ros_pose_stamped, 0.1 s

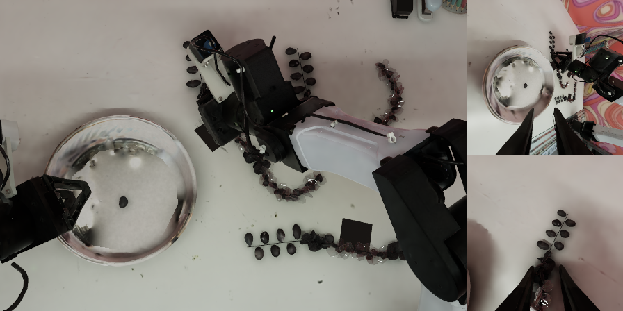R 401 -45 14, 52 38 -76, 58 -81 -1, 36. L 214 132 153, 54 -53 -65, 10 -73 68, 27. Camera 1 2 853, 34 -8 -94, -4 -100 7
right_pose: {position: {x: 0.4015, y: -0.0445, z: 0.0137}, orientation: {x: -0.894, y: -0.287, z: -0.327, w: 0.109}}
right_gripper: {position: 0.0359}
left_pose: {position: {x: 0.2139, y: 0.1317, z: 0.1528}, orientation: {x: 0.897, y: 0.148, z: 0.244, w: 0.338}}
left_gripper: {position: 0.0269}

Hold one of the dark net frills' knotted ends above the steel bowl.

right_pose: {position: {x: 0.4022, y: -0.0438, z: 0.0156}, orientation: {x: -0.894, y: -0.284, z: -0.328, w: 0.109}}
right_gripper: {position: 0.0356}
left_pose: {position: {x: 0.2134, y: 0.1317, z: 0.1557}, orientation: {x: 0.897, y: 0.148, z: 0.246, w: 0.337}}
left_gripper: {position: 0.0280}
